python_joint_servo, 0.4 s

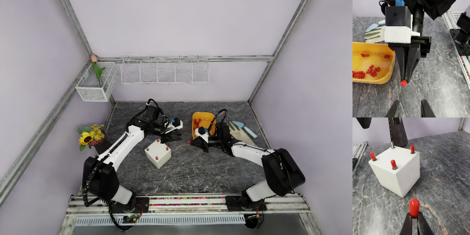R joints 23 88 41 13 -56 -21, 283 -36 142, 12 94 -32, 98 -16 -10, 9. L joints -23 86 73 -43 53 50, 272 41 231, -2 -86 -51, -100 2 0, 22. Camera -124 60 877, 63 -1 -78, -2 -100 0
right.servo_j([0.410, 1.529, 0.720, 0.234, -0.969, -0.374])
right.gripper.move(0.009)
left.servo_j([-0.407, 1.505, 1.278, -0.746, 0.925, 0.880])
left.gripper.move(0.022)

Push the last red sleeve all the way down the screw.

right.servo_j([0.479, 1.552, 0.679, 0.677, -1.054, -0.137])
right.gripper.move(0.004)
left.servo_j([-0.414, 1.515, 1.291, -0.758, 0.951, 0.888])
